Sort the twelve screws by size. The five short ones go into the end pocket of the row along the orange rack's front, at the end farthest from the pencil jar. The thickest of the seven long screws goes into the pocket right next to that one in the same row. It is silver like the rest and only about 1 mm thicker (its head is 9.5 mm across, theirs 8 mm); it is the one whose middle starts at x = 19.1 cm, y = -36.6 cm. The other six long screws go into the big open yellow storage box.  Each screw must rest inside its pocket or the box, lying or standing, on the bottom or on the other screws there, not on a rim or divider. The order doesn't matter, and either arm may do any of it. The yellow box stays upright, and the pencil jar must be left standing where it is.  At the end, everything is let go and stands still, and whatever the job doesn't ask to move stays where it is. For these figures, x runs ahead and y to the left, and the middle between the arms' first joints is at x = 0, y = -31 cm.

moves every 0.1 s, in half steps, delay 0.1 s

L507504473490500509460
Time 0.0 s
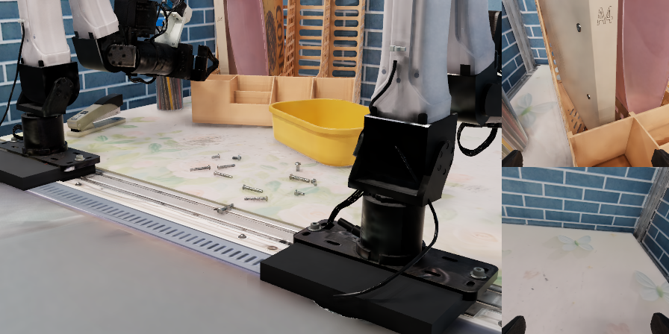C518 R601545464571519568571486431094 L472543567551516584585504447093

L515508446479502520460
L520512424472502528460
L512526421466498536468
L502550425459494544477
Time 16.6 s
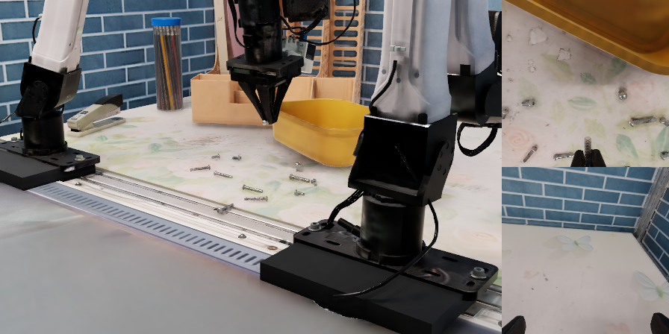C518 R601545464571519568571486431094 L507555485510598515577502436003

L505494498
hold
L500504500
L500504500
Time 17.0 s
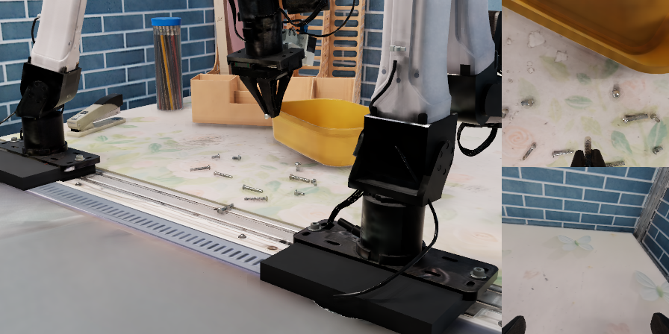C518 R601545464571519568571486431094 L508553485512598514577500436003

L500504500
L500504500
L500504500
L500504500
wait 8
L526500510500506500497
L551494523501512498497
L575490534503516499497
L577488539503522499497
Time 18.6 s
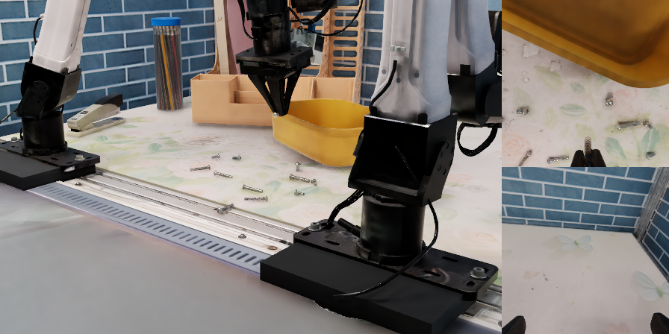C518 R601545464571519568571486431094 L513552487513598514576499435003

L570492541504526501497
L561498541503528503497
L558508543503528503497
L560518545503528503497
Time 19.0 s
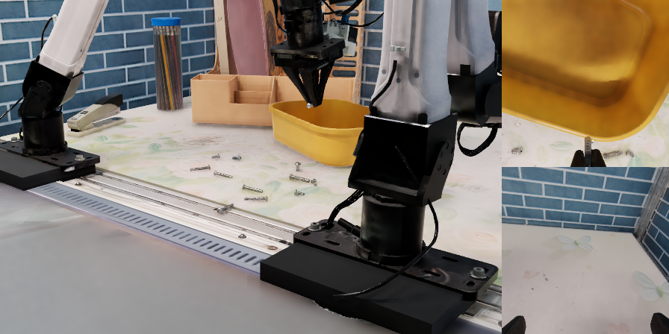C518 R601545464571519568571486431094 L526551494517598514571497429003

L553534540503528503497
L550546537503528503497
L539558526504526501497
L535558516503524499497
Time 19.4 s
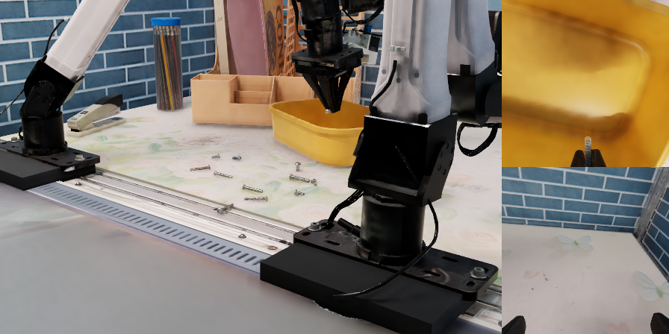C518 R601545464571519568571486431094 L534556502516598513563500422003

L532550511504522495497
L524536505501516496497
L516538504501514496497
L509540504501512498497
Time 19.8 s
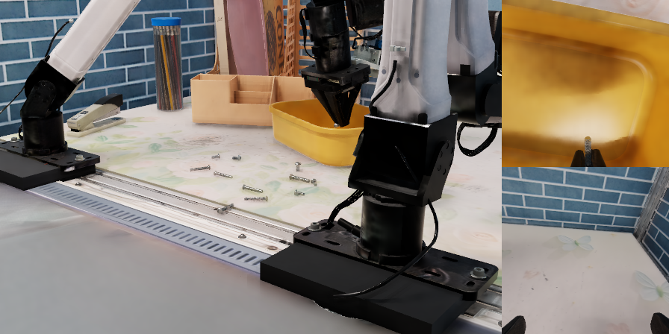C518 R601545464571519568571486431094 L538562504518597513556500417003

L506542502502510501497
L507538503502510501497
L508536501500508500497
L506536502500508500497
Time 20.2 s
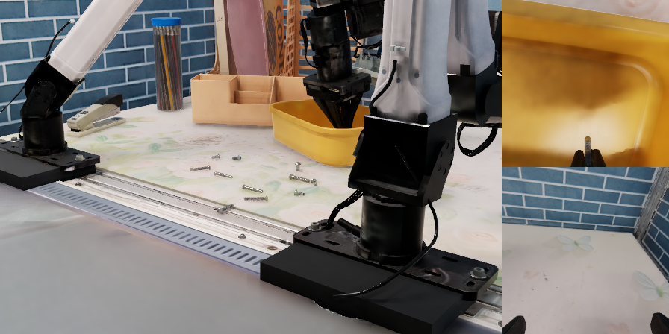C518 R601545464571519568571486431094 L539565504519597513553500415003

L503536503500508500497
L501536503500508500497
L502530501500506500497
L503524499
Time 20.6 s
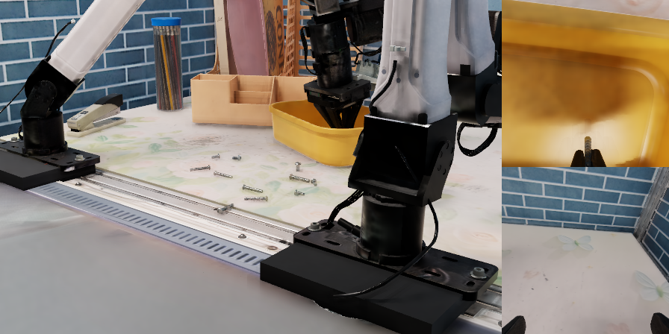C518 R601545464571519568571486431094 L539568505520597512551500414003

L503520499
L501518498
L499520497
L496518499
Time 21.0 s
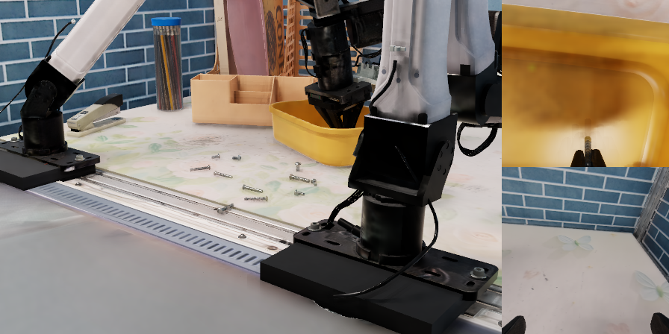C518 R601545464571519568571486431094 L540569505521597512551500414003

L498512499
hold
hold
hold
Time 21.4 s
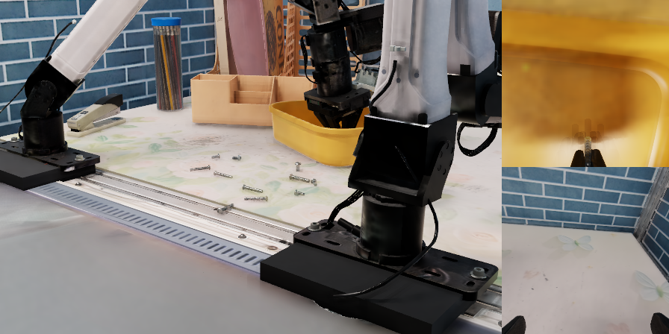C518 R601545464571519568571486431094 L539571505520597512550500413003

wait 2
L500496500500500500514
L500496500500500500512
L487458495500500500509
L475420488
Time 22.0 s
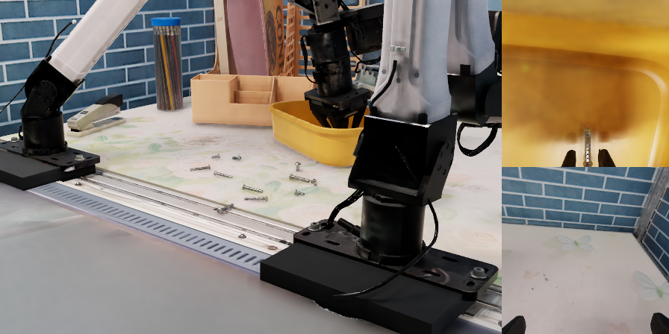C518 R601545464571519568571486431094 L539571505520597512550500413014

L461386478502506501510
L456352470503512499510
L453346462503520499506
L449362450504530501500
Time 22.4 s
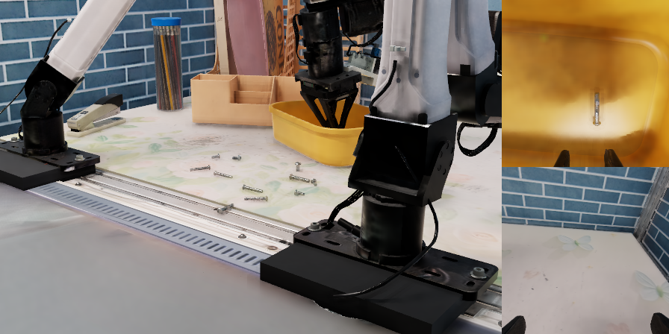C518 R601545464571519568571486431094 L534561504517598512548502412024

L438402445503538508500
L429434446504544512500
L426458449505548515500
L422474452505552515500
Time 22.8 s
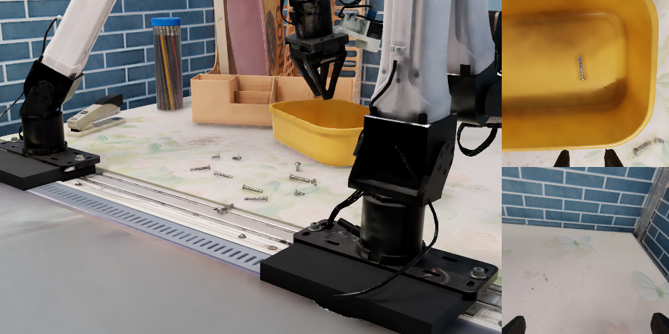C518 R601545464571519568571486431094 L527548497517598510532504405024

L422484454503554514500
L425490455502554512500
L428494459501554509500
L433498458500554506500
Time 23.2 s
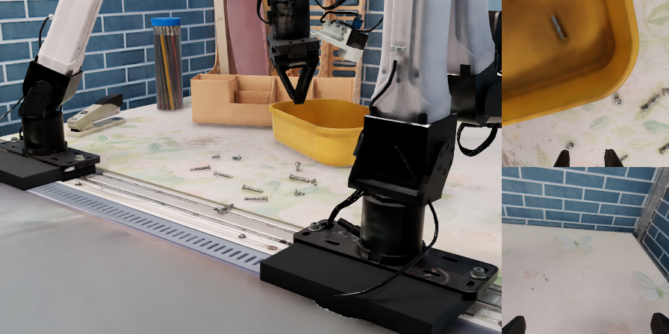C518 R601545464570519568571486431094 L516549491510599508507508401024

L438504460498556506500
L445508461499556504500
L449514460497556503500
L451518461496556500500
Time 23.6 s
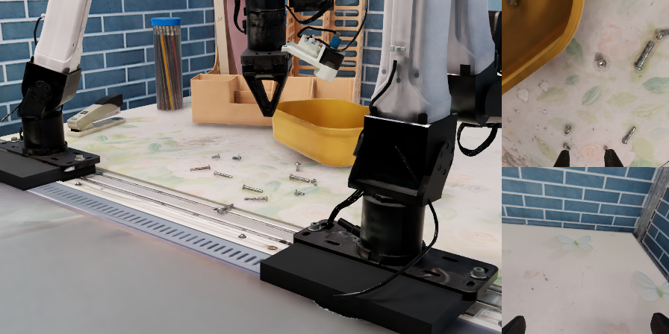C518 R601545464570519568571486431094 L505553487504600507481507402024

L453520462495556502500
L455522463494556500500
L458526464492554499500
L460526465492552499500
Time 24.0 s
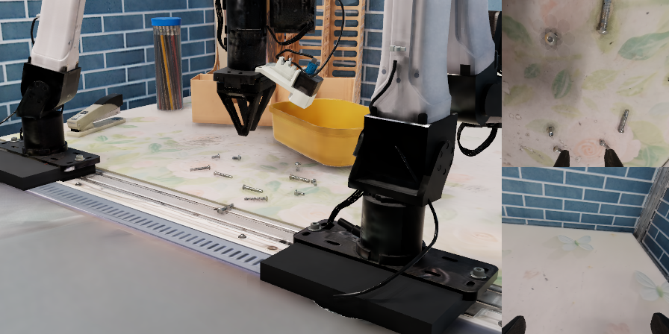C518 R601545464570519568571486431094 L497560483499600504456504410024

L477512471493538497500
L485508473494524493500
L486508475495514491500
L481510477497508492500
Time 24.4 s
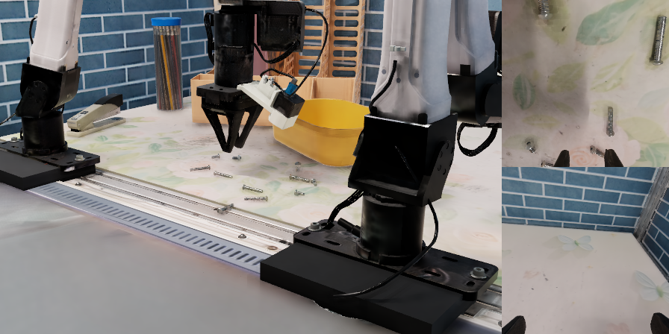C518 R601545464570519568571486431094 L492566480497600503442501419024

L483506478496506494500
L491500479497504492500
L494496483497502492500
L496496483497502492500
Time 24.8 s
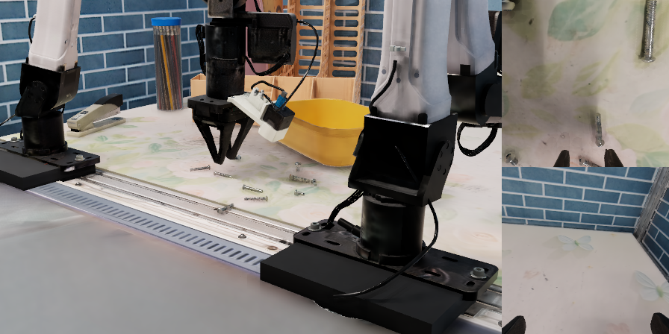C518 R601545464570519568571486431094 L489569479498600503440501420024

L497498486496500494500
L498500488496500494500
L498502488496500494500
L496498488
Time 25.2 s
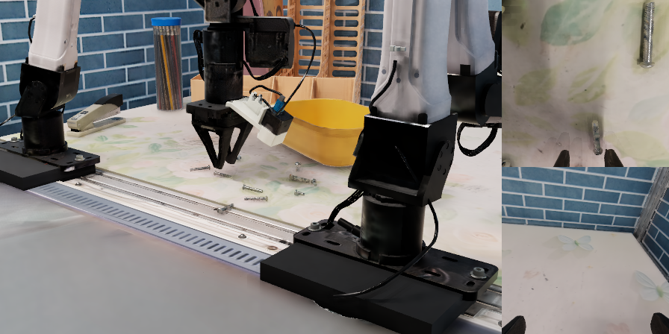C518 R601545464570519568571486431094 L489571478499600502439501421024

L496496490
L496492490
L496492490
L494490489
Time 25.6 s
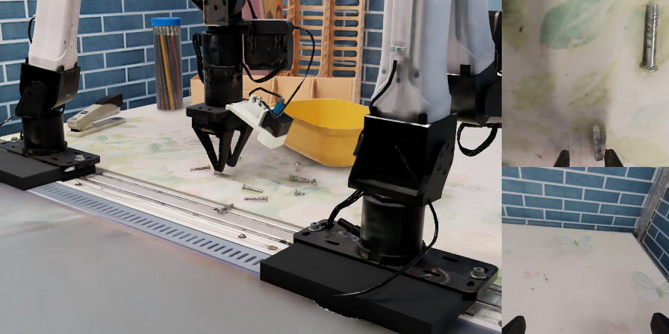C518 R601545464570519568571486431094 L490572478500600502439502421024

L494490489
L495490491
L496490494
L497494497
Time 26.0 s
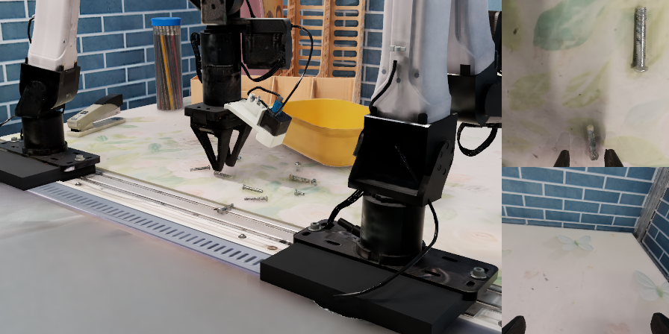C518 R601545464570519568571486431094 L489571477501600501439501421024

L496498499
hold
hold
hold
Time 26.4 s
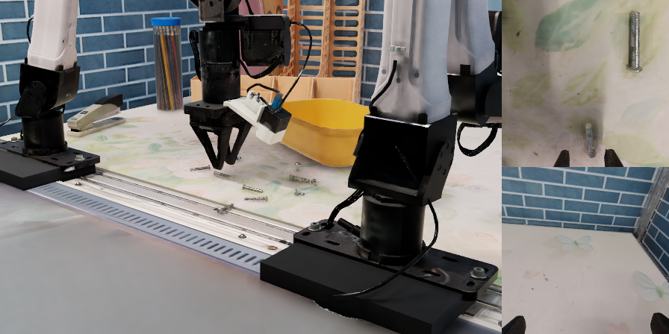C518 R601545464570519568571486431094 L489571477502600501439501421024

hold
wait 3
L500506500501494503500
L500514500499490502500
L500518500500484500500
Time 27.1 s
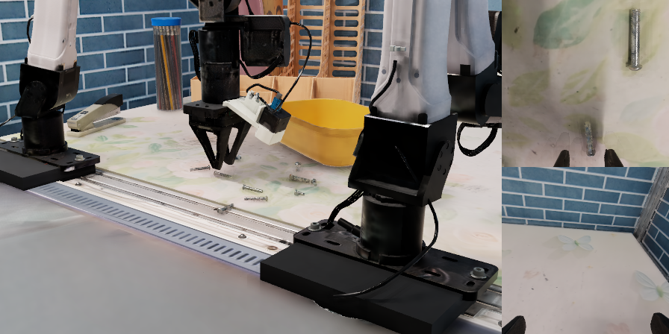C518 R601545464570519568571486431094 L489571477501600501440501420024

L501522498500488500500
L503524497500492500500
L510520497
L509520499
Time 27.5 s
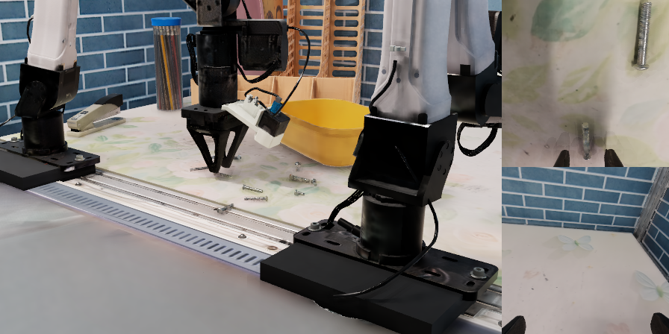C518 R601545464570519568571486431094 L488572477501600501444501417024

L507520498
L504518500
L504516500
L504514500
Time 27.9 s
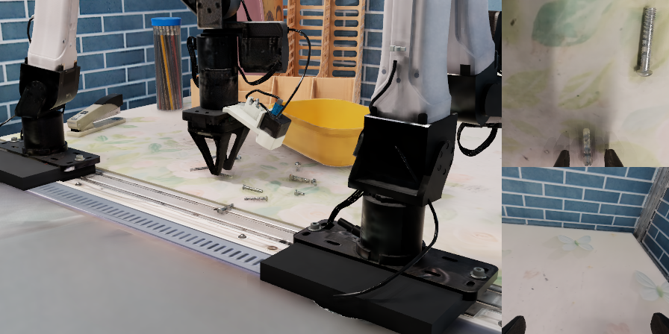C518 R601545464570519568571486431094 L488573477501600501445501417024

L504514500
L504514500
L504512500
L503506499
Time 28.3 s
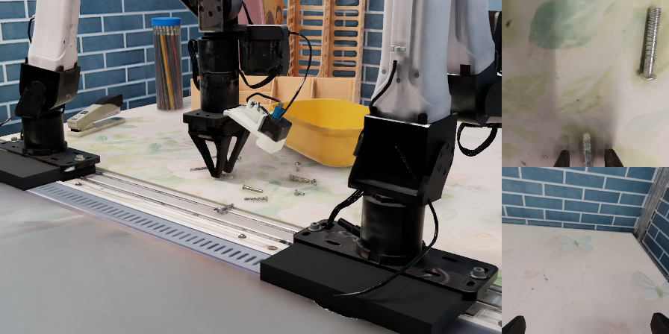C518 R601545464570519568571486431094 L488574477500600501445501417024

hold
hold
hold
hold
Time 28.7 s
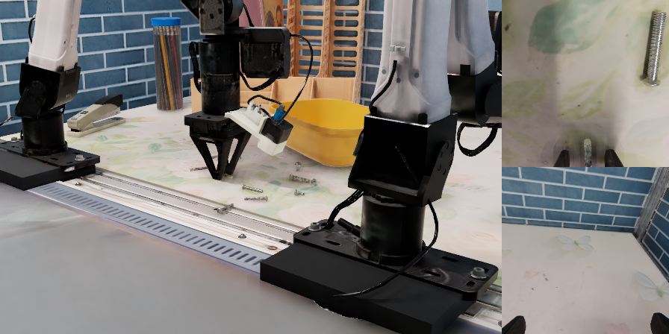C518 R601545464570519568571486431094 L489575477501600501445501417024

L500500500500500500476
L500498500500500500476
L500498500500500500491
hold
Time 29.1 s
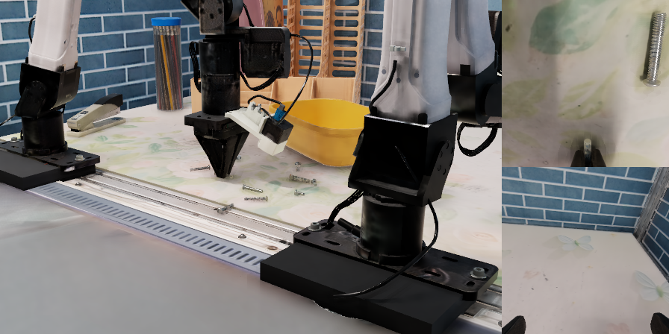C518 R601545464570519568571486431094 L489575477501600501445501417003

L501486503
L500476504
L504458506
L508440507
L521416513
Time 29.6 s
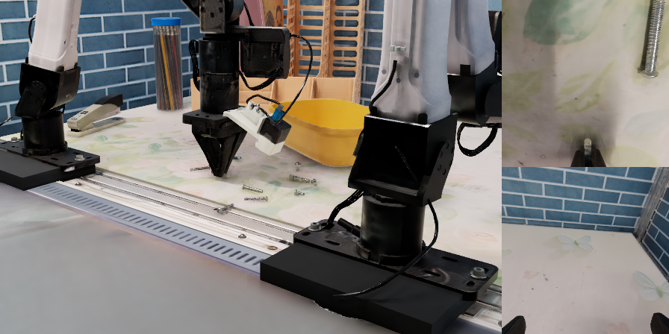C518 R601545464570519568571486431094 L488574477498600501445500416003

L524400516
L532394523500504496497
L533398530501506498497
L518428526501508503497
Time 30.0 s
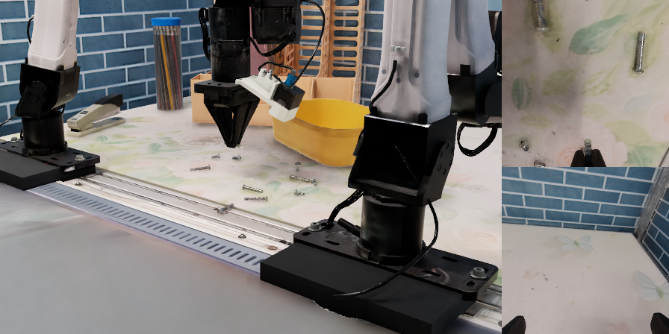C518 R601545464570519568571486431094 L494561478502600501445502416003

L501458520500506504497
L486486514502506507497
L486494509502504507497
L493492508
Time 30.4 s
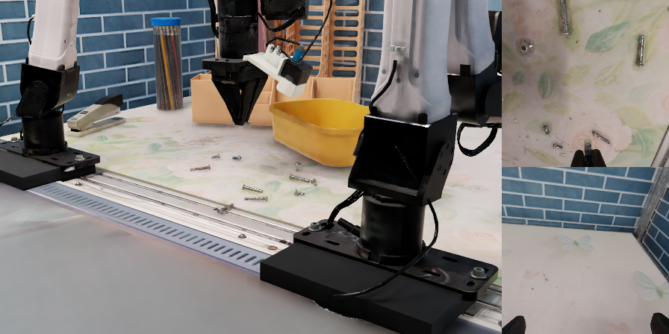C518 R601545464570519568571486431094 L496555479502600501443501418003

L496492509
L501492509
L504492506
L506494502
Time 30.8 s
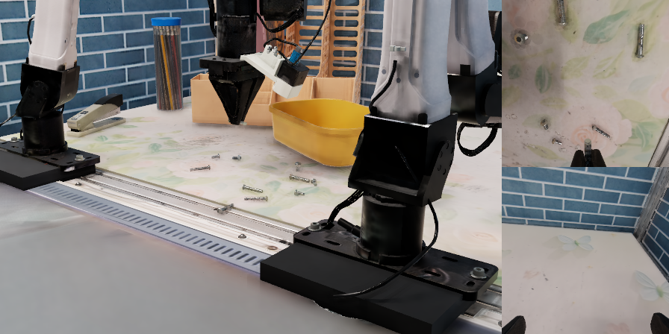C518 R601545464570519568571486431094 L494555481499600501443500418003

L504496500
L503498499
L503498499
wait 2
L527476513
L552452527
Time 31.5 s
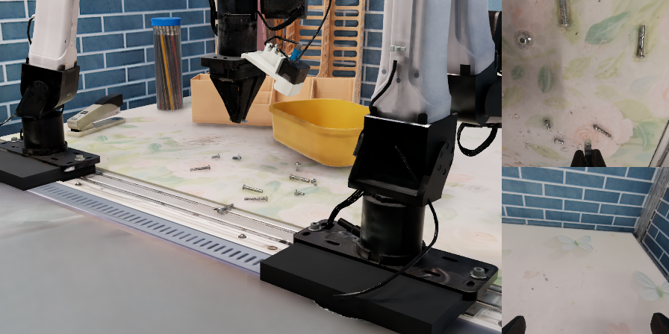C518 R601545464570519568571486431094 L495554481500600501442501418003

L571454539
L564474545500504504497
L548504543502512512497
L547518540501520513497
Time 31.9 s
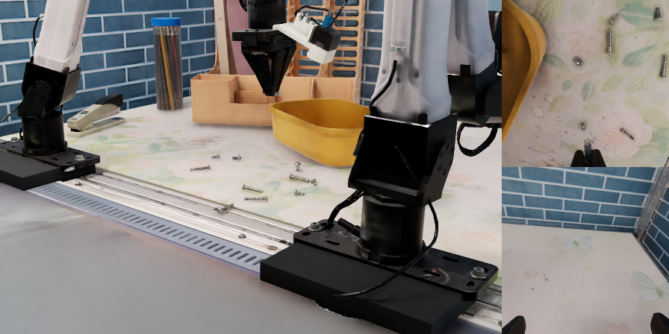C518 R601545464570519568571486431094 L509545487506600501444504418003

L551522540502526512497
L557522540501528509497
L557524540502530507497
L558528538502530507497
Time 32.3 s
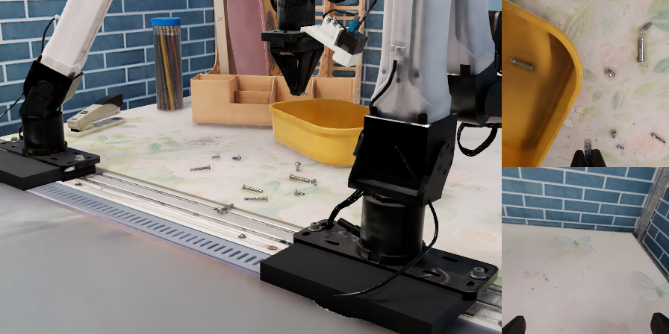C518 R601545464570519568571486431094 L520546493504600501436503424003

L554540537501530509497
L554548537501530509497
L541560531500530511497
L530568527500528511497
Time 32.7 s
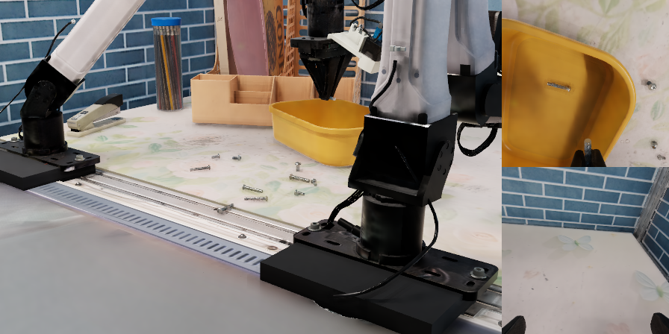C518 R601545464570519568571486431094 L532550500505600501426504433003

L513572516501526509497
L505572509500524506497
L505566504500520504497
L501564503500516504497
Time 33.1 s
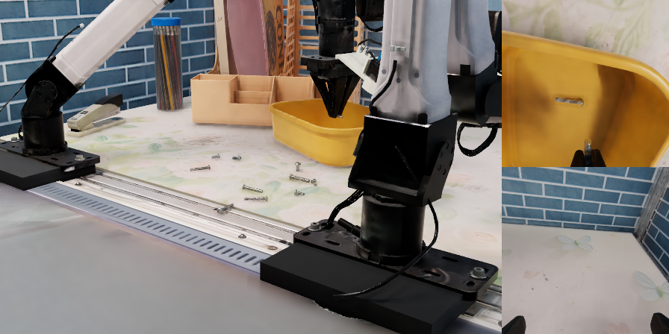C518 R601545464570519568571486431094 L534558502502600501419502442003

L499558502501512503497
L495558502500510504497
L496550500500508504497
L498540499500506500497
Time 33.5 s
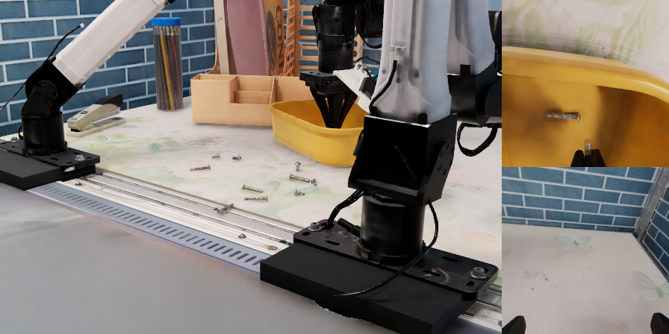C518 R601545464570519568571486431094 L534564502501600501415501447003

L496540500499506502497
L492542499500506504497
L496530499
L496526499
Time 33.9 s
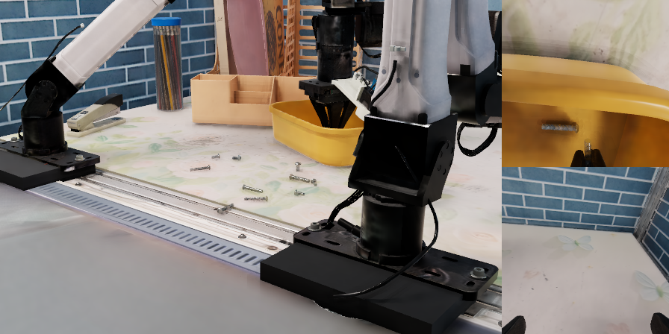C518 R601545464570519568571486431094 L534567502501600501414501449003

L494526500
L494522500
L494520500
L492520499
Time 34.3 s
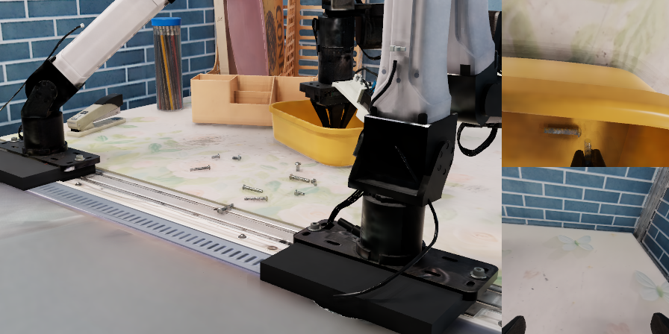C518 R601545464570519568571486431094 L534568502502600501414502450003

L492520499
L492518499
L496514500
L497510501
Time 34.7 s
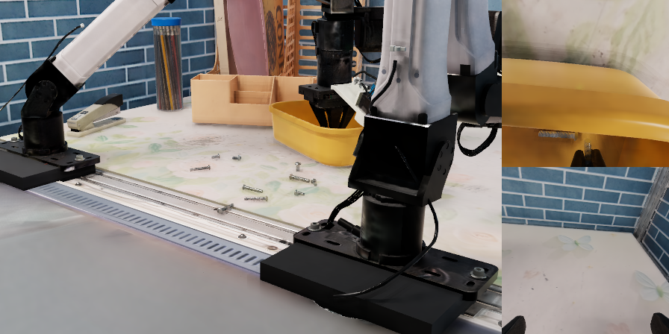C518 R601545464570519568571486431094 L534569502501600501413501450003

L498508499
L496508499
L497506501
hold
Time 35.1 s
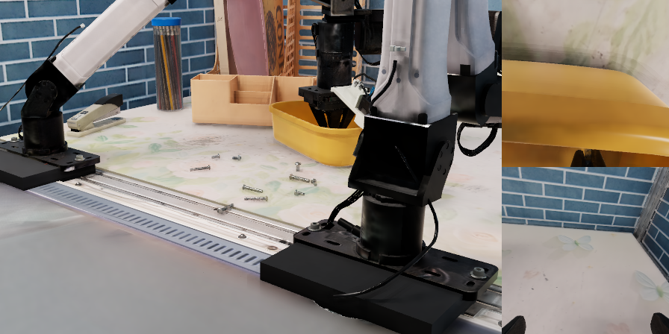C518 R601545464570519568571486431094 L534570502500600501413501450003

hold
hold
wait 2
L501498498501500498514
L501496498501500498512
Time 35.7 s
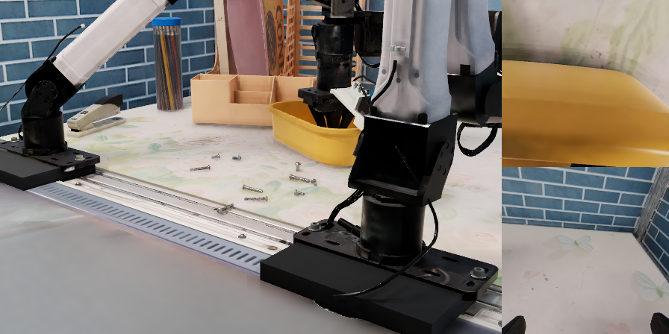C518 R601545464570519568571486431094 L533571502500600501413500450004

L500460522501500498509
L501420546
L497400546
L488400541
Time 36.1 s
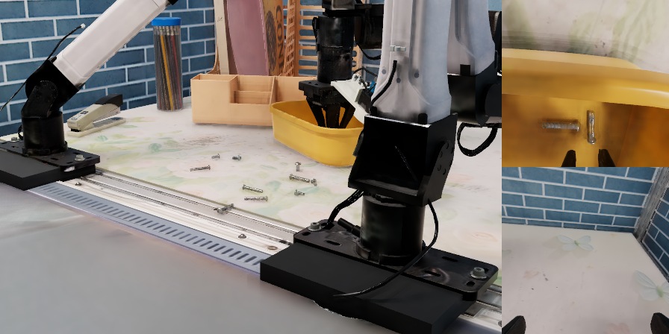C518 R601545464570519568571486431094 L535565505502600502413502450015

L465426512497500507510
L457434489499502508510
L453432462499498504506
L449422443498494499500
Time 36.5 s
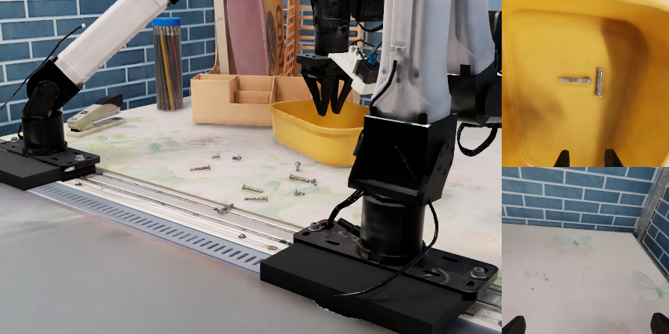C518 R601545464570519568571486431094 L532557509499600501414500449024

L447416423500486496500
L452422416498480493500
L465444441498480493500
L466456444498476495500
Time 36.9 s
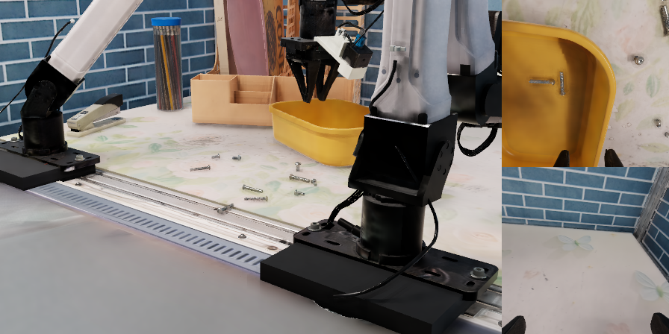C518 R601545464570519568571486431094 L525549499498600501415499447024

L463460440498472495500
L472462452498478493500
L472460440499478491500
L471464432498476488500
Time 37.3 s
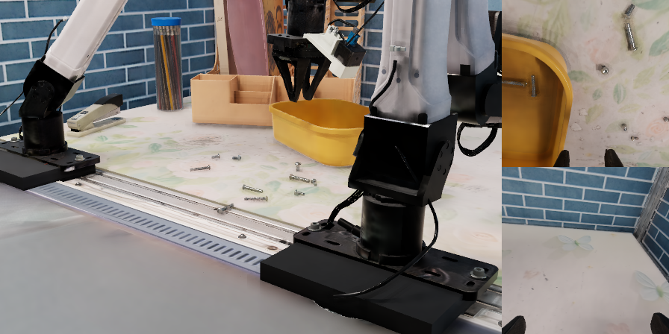C518 R601545464570519568571486431094 L519548491496600502420498439024

L460486426497470490500
L459498424497470490500
L466514428498468488500
L473522431497466486500
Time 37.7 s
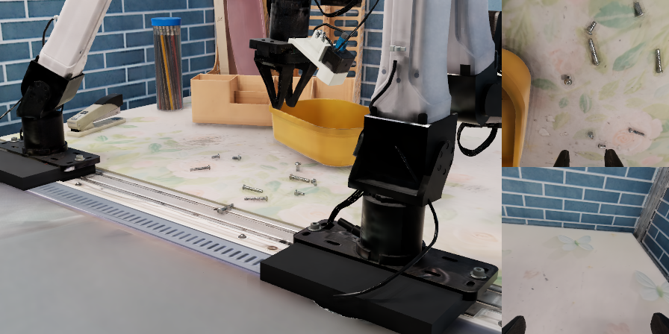C518 R601545464570519568571486431094 L511550480494600502426497432024

L490510455497472486500
L494512455496472483500
L495516453496472483500
L483530446495470485500
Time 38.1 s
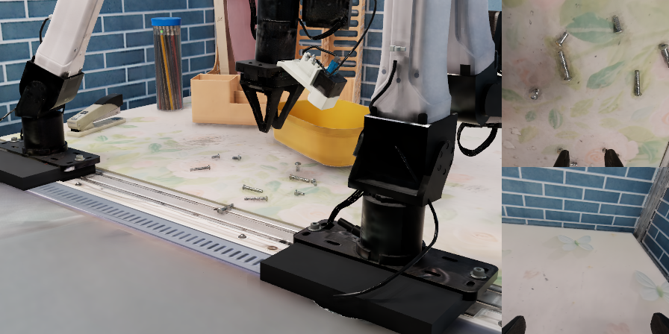C518 R601545464570519568571486431094 L506557473494600503435498424024

L483532440495472485500
L495518453495476485500
L505508461494480483500
L509502467494484483500
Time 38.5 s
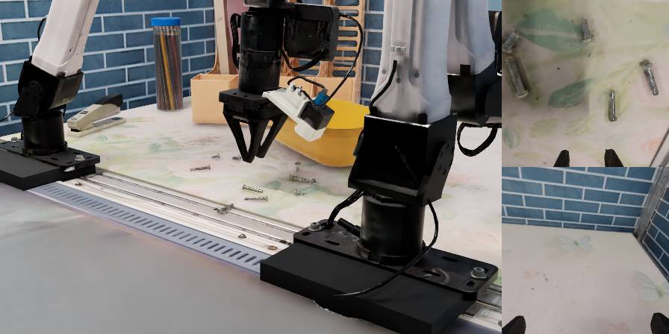C518 R601545464570519568571486431094 L501565466494600503442499418024

L502504468494488487500
L501500470496492490500
L501496475496494490500
L502496479496494490500
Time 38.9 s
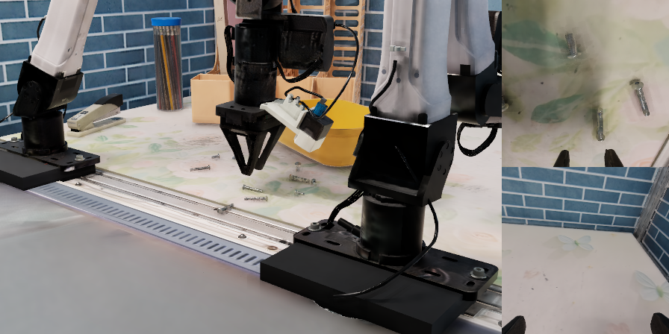C518 R601545464570519568571486431094 L500569463497600503446500416024

L501498486497494492500
L504498489497496492500
L506500490497496492500
L506502491497496492500
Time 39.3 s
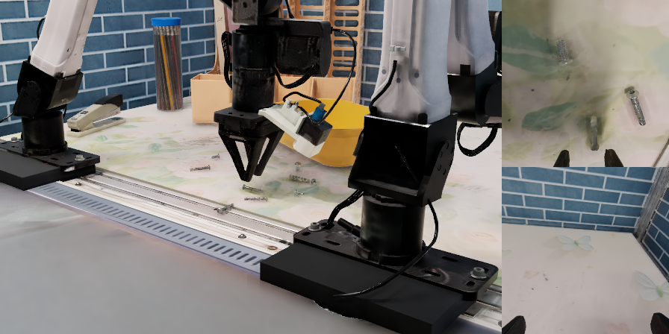C518 R601545464570519568571486431094 L500571462498600502447501415024

L504500491496496494500
L504496491498498495500
L504492491
L503492493
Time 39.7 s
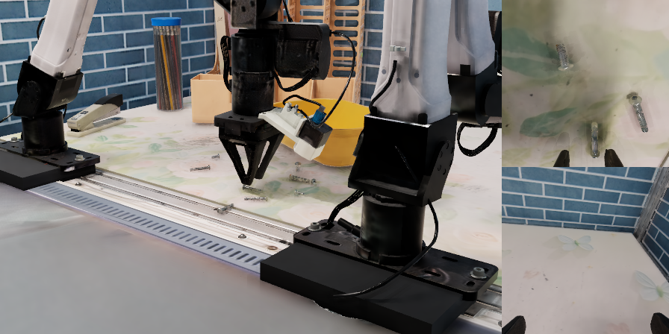C518 R601545464570519568571486431094 L500572461499600502447501415024

L501492492
L501492492
L502492494
L501492496
L503492499
